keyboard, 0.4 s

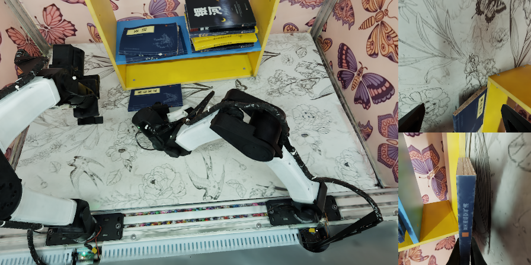R -138 665 475, -19 34 92, 6 94 -34, 10. L -314 602 437, -4 90 43, -11 -43 90, 94. Camera 710, 0 87 49, 100 0 0

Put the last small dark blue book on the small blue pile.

R> d4 r24 s20 i5 j1 x10 L> a11 r26 s17
